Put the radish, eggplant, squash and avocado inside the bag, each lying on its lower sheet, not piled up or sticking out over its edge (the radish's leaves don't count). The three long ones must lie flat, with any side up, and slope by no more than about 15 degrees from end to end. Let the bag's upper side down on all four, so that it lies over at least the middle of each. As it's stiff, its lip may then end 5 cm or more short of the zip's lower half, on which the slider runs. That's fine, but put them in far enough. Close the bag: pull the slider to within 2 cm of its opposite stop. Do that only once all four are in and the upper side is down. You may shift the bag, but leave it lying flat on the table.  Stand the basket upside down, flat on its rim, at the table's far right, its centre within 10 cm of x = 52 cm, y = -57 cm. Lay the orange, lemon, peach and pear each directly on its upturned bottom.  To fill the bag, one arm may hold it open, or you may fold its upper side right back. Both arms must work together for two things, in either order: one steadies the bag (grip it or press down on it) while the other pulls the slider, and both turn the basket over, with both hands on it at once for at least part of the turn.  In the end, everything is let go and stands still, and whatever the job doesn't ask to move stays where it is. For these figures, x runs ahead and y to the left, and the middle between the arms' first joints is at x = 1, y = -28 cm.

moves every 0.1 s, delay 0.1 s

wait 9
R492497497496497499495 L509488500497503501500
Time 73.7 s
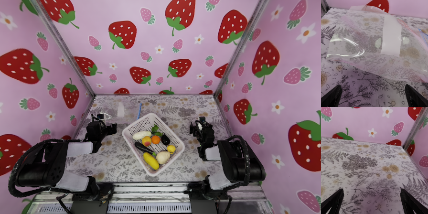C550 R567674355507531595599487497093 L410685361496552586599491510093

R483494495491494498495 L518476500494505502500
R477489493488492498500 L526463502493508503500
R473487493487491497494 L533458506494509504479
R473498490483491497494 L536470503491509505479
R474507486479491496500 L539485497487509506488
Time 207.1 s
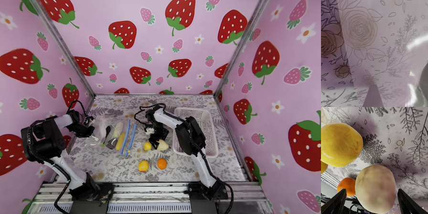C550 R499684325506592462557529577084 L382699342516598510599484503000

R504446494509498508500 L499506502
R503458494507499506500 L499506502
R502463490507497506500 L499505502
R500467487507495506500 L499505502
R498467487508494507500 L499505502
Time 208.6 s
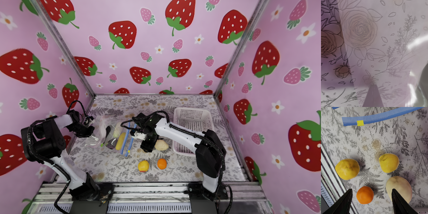C550 R481669315479598493532514594063 L382699342516598510599484503000

R456503508519497517495 L499505502
R453501506519496517492 L499505502
R452497509519497518495 L499505502
R454498508518498518500 L499505502
R464496508515499515500 L499505502
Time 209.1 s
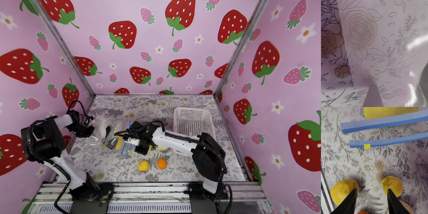C550 R469675314466594506523502597051 L382699342516598510599484503000

R467495508513500514490 L499505502
R469495509512500513495 L499506502
R470496507512500512494 L499505502
R473498505511499511500 L499505502
R476500505510500509500 L499505502
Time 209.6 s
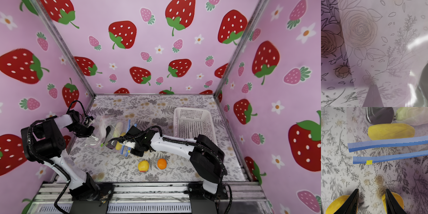C550 R462675314457589514520495598043 L382699342516598510599484503000

R478501505509500508500 L499505502
R478501505508500508500 L499505502
R478503504508500508500 L499506502
R480505503507500507500 L499505502
R483504503506500506500 L499505502
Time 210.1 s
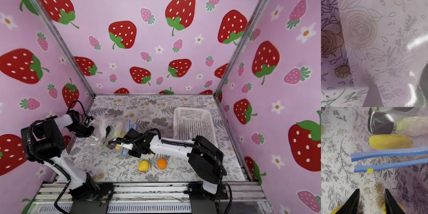C550 R458676314452586518519491598041 L382699342516598510599484503000

R485501504506500505500 L499505502
R487500505505500505500 L499505502
R488500504505500505500 L499506502
R489501504505501504500 L499505502
R489501504505501504500 L499505502
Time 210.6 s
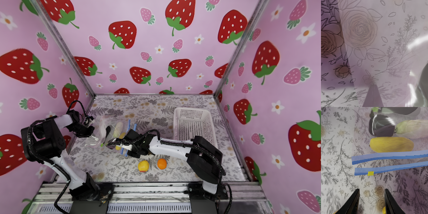C550 R456676314450585519519490598041 L382699342516598510599484503000

R490501503504501504500 L499506502
R492499503503501504500 L499506502
R494497503502501503500 L499505502
R496496503 L499505502
R497498501 L499506502
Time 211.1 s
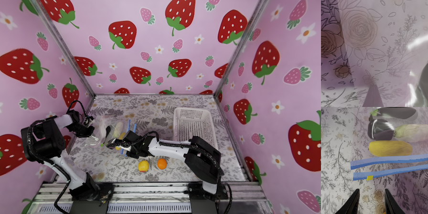C550 R454677315449583522519486597041 L382699342516598510599484503000

R498499500 L499505502
L499505502
L499505502
L499505502
L499505502
R493511501499499500500 L499505502
R485524503499497500500 L499505502
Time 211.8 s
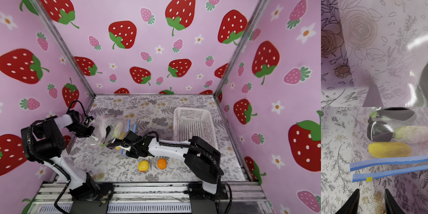C550 R454677315448582522520486597041 L382699342516598510599484503000

R483528503500497500500 L499505502
R486524503501497501500 L499506502
R488513501501497503500 L499505502
R490508502502498505500 L499505502
R493513501501498504500 L499505502
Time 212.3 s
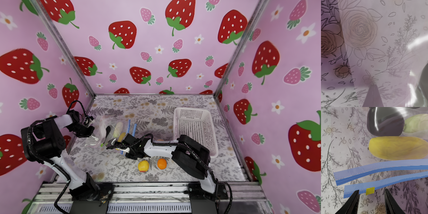C550 R450688316450584521519487597041 L382699342516598510599484503000

R497513499501498502495 L499505502
R500511498500498500495 L499505502
R500505497500497500492 L499505502
R500502498500498501492 L499505502
R500502498500498501492 L499506502
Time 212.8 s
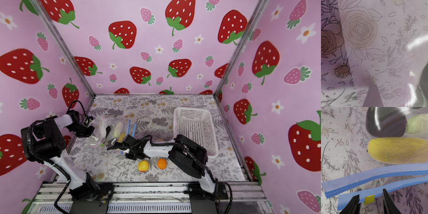C550 R449691317448583522519486597032 L382699342516598510599484503000

R501502497500498500492 L499506502
R503503505499501500492 L499506502
R503502513499504500492 L499505502
R505501524500506500492 L499505502
R506501533500506500492 L499506502
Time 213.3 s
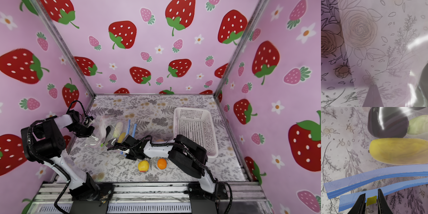C550 R449692316447582521519487597018 L382699342516598510599484503000

R507498543501506500493 L499505502
R507498549501505500494 L499506502
R507498550501504500495 L499506502
R507498550501504500506 L499506502
R506498550501503500500 L499505502
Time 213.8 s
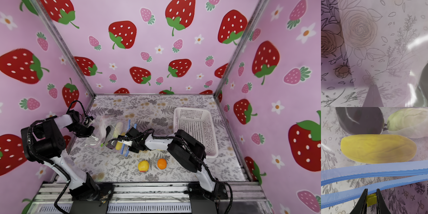C550 R451692328448583521520488597015 L382699342516598510599484503000

R506498549501503501500 L499505502
R505498548502503501500 L499506502
R504498547502503501500 L499506502
R504498548502503501500 L499505502
R504498548502502501500 L499505502
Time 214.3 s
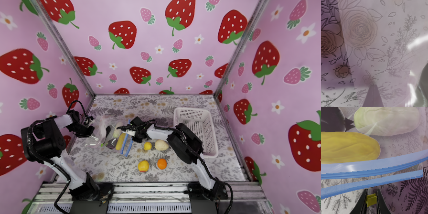C550 R454692344449584521521489597015 L382699342516598510599484503000

R503499548502502502500 L499505502
R503499547503502502500 L499506502
R501499534503502502500 L499506502
R500499531502502502500 L499506502
R500499530502502501500 L499505502
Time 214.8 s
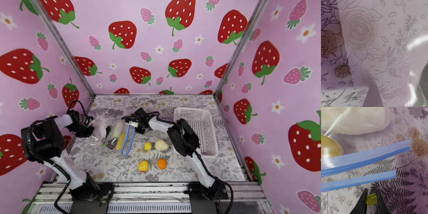C550 R457692358449583522522488597015 L382699342516598510599484503000

R501499532502502501500 L499505502
R499499524502502502500 L500505502
R500499521502502502500 L500506502
R500499520502502501500 L500506502
R500499521502502501500 L500506502
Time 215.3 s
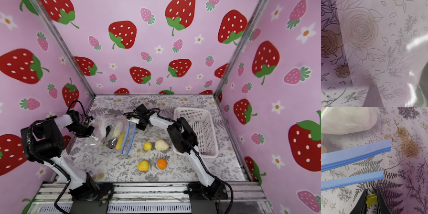C550 R458692365449583522522488597015 L382699342516598510599484503000

R500499520502502501500 L500506502
R500499518502502501500 L500505502
R500499518502502501500 L500506502
R500499519502503502500 L500506502
R500499517502503502500 L500506501
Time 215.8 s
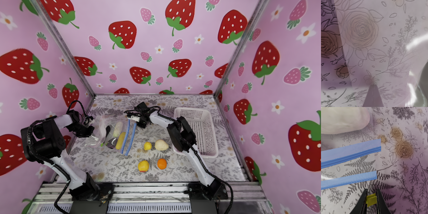C550 R458692369449584521521488597015 L382699342516598510599484503000

R500500514502503502500 L501506501
R500500514502503502500 L501506501
R500499513502503502500 L501506501
R500499513502503502500 L501506501
R500499513502503502500 L501506501
R500499512502503502500 L501506501
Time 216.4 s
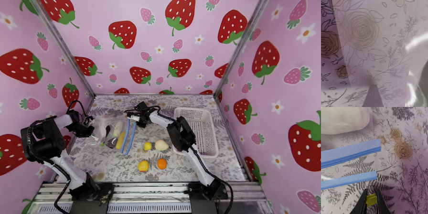C550 R458692369449583521521488597015 L382699342515598511599484503000

R501499511502503501500 L501506501
R501500510501503501500 L501506501
R501499509501503501500 L501506500
R501499507501503500500 L501506500
R502499505501503500500 L502506500
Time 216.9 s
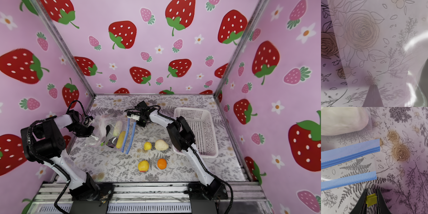C550 R457692371448583521521488597015 L382699342515598511599484503000

R502500504 L502506500
R502500504 L502506500
R502499504 L502506500
R502499503 L502506500
R502499503 L502506500
R502499503 L502506500
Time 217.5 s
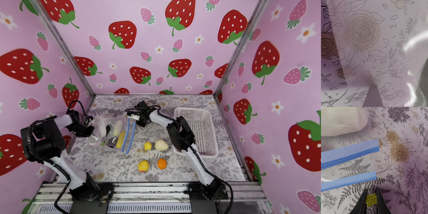C550 R457692371448582522522488597015 L382699342515598511599484503000

R502500502 L502506500
R503500502 L502506500
R502500502 L502506500
R503500501 L502506499
R503500501 L502506499
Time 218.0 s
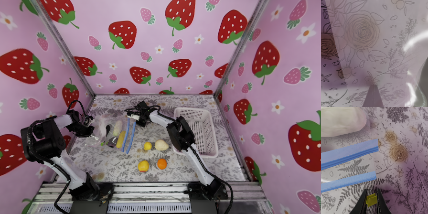C550 R457692372447582522523488597016 L382699342515598511599484503000

R503500501 L502506499
R503500500 L502506499
R503500500 L502506499
R503500500 L502506499
R503499500500500499519 L502506499
R503498500500500499519 L502506499
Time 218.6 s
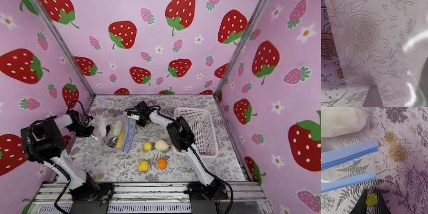C550 R457692372447582524524487596019 L382699342515598511599484503000

R502500495499498499512 L501506499
R500501488497495499500 L500506499
R507480486496493499500 L496483503
R515458484495493499500 L493461507
R530445482493499499500 L489439511
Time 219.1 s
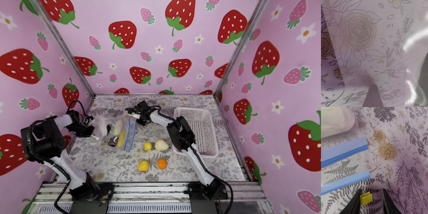C550 R459692376450582529530484594034 L383698341518598508598482504000

R539432479492505500500 L483420524505501505500
R526440476494503502500 L484434525508501506500
R522453473492504502500 L488442518507501505500
R522470470489504500500 L492447513505500504500
R529480466486506499500 L491439518507500505500
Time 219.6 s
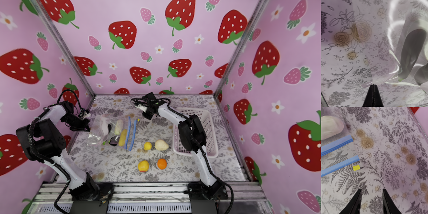C550 R473674378455582536543485589034 L381681343519598503598480504000

R522482469488503499500 L490449520509500506500
R525473472489505501500 L501456517511501506514
R526468473490506502500 L511461515513503506509
R530469469489507502500 L517456520517503507506
R534470469489508502500 L525454523523504508509
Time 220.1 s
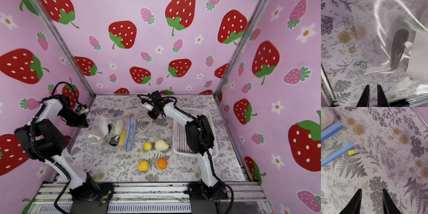C550 R486670375462585535556491582034 L383671345520598502598480502010

R535473469488508503500 L532455523528504509512
R534477469488508504500 L536459524530504509507
R533481468488507507500 L537462530533504508513
R532483468489507509500 L536464535534503508512
R530483468490506511500 L536464537535502507507
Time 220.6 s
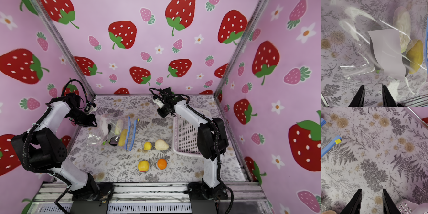C550 R504664372468587537573497569034 L399666343516598512598485490029

R513483472492501511500 L523463536531500506500
R511484474493500512500 L522462537532500506513
R511485474493501514500 L525462537533500506513
R518488471492502515500 L533462535535501506507
R511485476494500513500 L526459535532501505500
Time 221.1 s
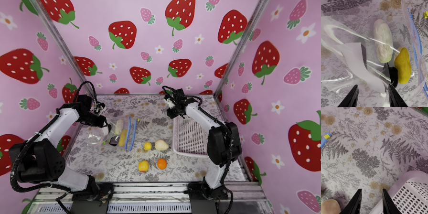C550 R520663368468587538583506555034 L413667345514595526598491482044

R509483478496500514500 L525457538531499502506
R509484477496500514500 L528457539529497500506
R515487474494501515500 L536460536527497498500
R509486478495499514500 L531458533525498497500
R508485479496500514500 L530457534523496494500
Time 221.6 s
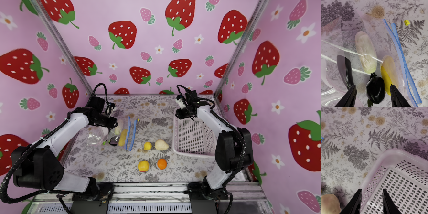C550 R534663365467585540590515541034 L427668347514593535597495475050

R508486477496500515500 L533458534520494491500
R513487475495501516500 L541460534517494489500
R507486478496499514500 L536461534517495490500
R506486479496499514500 L537461536517494489500
R506487477496499515500 L541460537517494488500
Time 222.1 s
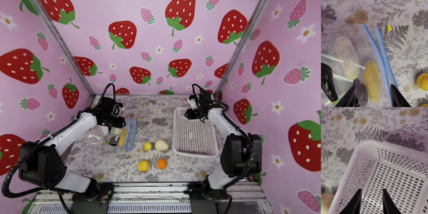C550 R548662363466583544593524527034 L439669348517592534597490477050

R511488476495501517500 L549459538516494486500
R505488477496499515500 L541458537517496487500
R503488477496499515500 L541459537517495486500
R503489476495499516500 L545459536516495485500
R508489475495501517500 L554460537515495483500
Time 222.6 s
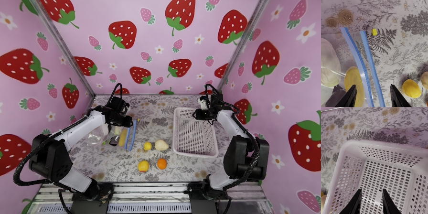C550 R561661361465581548594532514034 L451670349521593531597484482050

R503489478495499515500 L548459535516496484500
R501489477495498516500 L548459534515496483500
R501488478496499517500 L550458535515495482500
R507487479496501518500 L558458537515496481500
R500488482497499516500 L549457533515497483500
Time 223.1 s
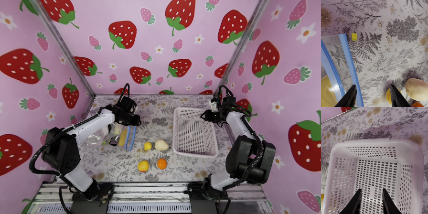C550 R574662357466579550591540499034 L465673351527592528596476486050

R485488486498494514500 L535455531516497485500
R487489488498495515500 L538454532516496484500
R496489488498498517500 L549456533515496482500
R508491488497501518500 L561458535514497480500
R500493489497499516500 L552458531514498482500
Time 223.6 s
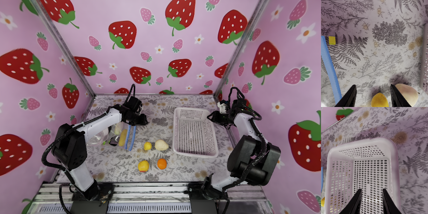C550 R584661354466578553588546488034 L476674353532591527595469489050

R485492492498495514500 L538455530515498484500
R486497493499491513517 L540452530515497482500
R496503494500490512517 L552453532514496480500
R494502494501490512509 L548454532514497481500
R499505493501490511500 L554456529513498481500
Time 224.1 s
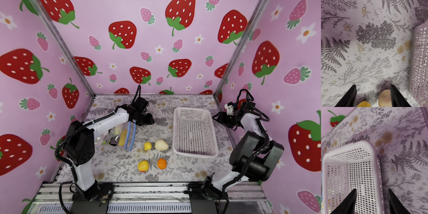C550 R594664353466578553585549481051 L487675354538589525593463493050

R488497495502489510500 L543454527514498483500
R481493497503489510500 L551452530514497481500
R475490496503489511500 L558453529513497479500
R472488497503489511500 L551453529513498480500
R472489496502490511500 L552453528512498480500
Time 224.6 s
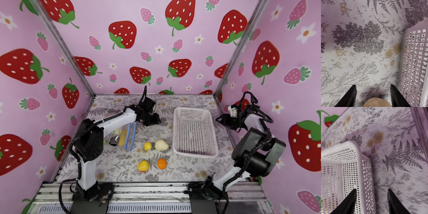C550 R599667352466578552585549481051 L499677355543587523590457496050

R473489496502490511500 L543451526513498481500
R475490497502492511500 L546449528513498481500
R479492497501494510500 L547450525513498481500
R483495497500496508500 L547450525513499481500
R487497498500497506500 L543451523513499481500
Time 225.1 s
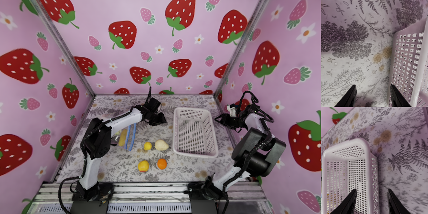C550 R595665351459575551583554487051 L508679357548585521587451499050

R491498499500498504500 L539450523513499482500
R495499500 L537448524513499482500
L536447525514499483500
L535447523514499483500
L534448522514499483500
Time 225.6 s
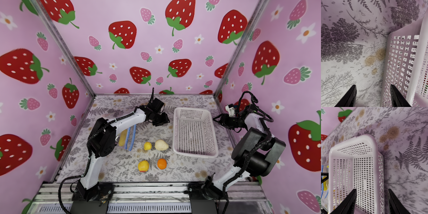C550 R592665351454573550581558489051 L514680358550584520585448502050

L535448522514499483500
L532447522514500484500
L529446522515500484500
L526446522515500485500
L525446521515500485500
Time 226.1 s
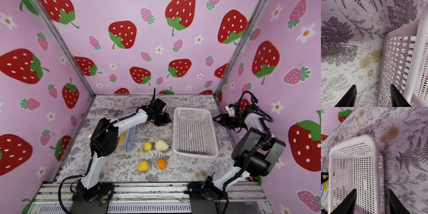C550 R592665351454573550581558489051 L516680358552583520585447503050

L525446521515500485500
L525446521515500485500
L523450520514500486500
L518459515512500488500
L512469511509500491500
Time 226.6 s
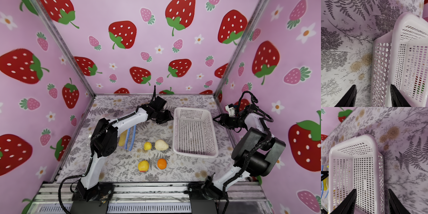C550 R592665351454573550581558489051 L520674361557578525581441500050

L507476507507500494500
L504480505505500496500
L502484503504500497500
L501489502503500498500
L500495501
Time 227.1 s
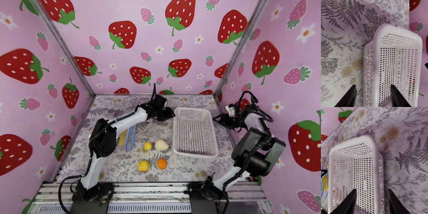C550 R593665351454573551581558489051 L523667363562573529577436496050

hold
L498505499
L498506499
L498506499
L498506499
L498506499
L499505499
L498505499
L498505499
R496508504 L503513500
R493514507 L506519502
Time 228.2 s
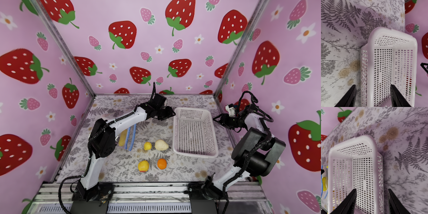C550 R593665351455573551581558489051 L523665364563571531576435495050

R491519508 L509524503
R491522505 L510528504498500502500
R494519502 L509530505498500502500
R496515502 L509528506498499502500
R496512502 L510521508
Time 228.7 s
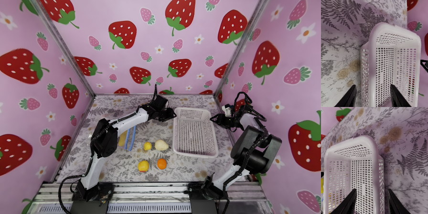C550 R590669354455573551581557490051 L525670363562573529577436495050

R495512503 L511515509
R494513502 L513513510
R494514502 L512514510
R495512500 L510515509
R497511498498501501495 L507515507499499500495
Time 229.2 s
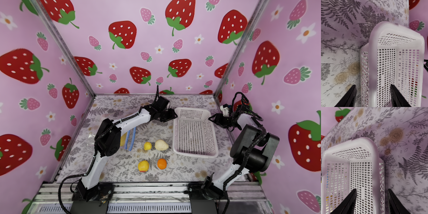C550 R589672357455573551581557490051 L528672364562572529577436494050

R498509497498501501495 L505514506499499500495
R498508496498500501490 L505512506499499500490
R498508496498500501490 L505511506499499500490
R498508496498500501490 L505511506499499500490
R498507496499500501490 L504512506499499500490
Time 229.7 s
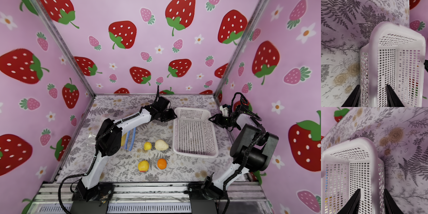C550 R588673357455573551581557489037 L528673364563572529577436494036

R499504497499500501490 L502512504499499500490
R500501499500500500490 L501508502499499500490
R500499500500500500490 L501502502500499500490
R501499500500500500490 L499502501500499500490
R501499500500500500491 L498503501500499501490
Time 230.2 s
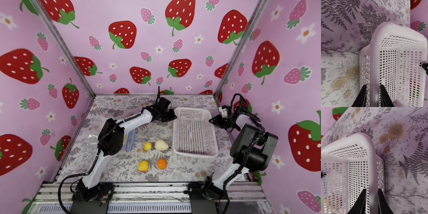C550 R588674356454574550581558489018 L530675365563572529576435495018

R500499500501500500492 L497504501499499501492
R500499500500500500495 L497504500499499501493
R500499500500500500495 L497504500499500501495
R500499500500500500505 L498504499499500501495
L498504499499500501505
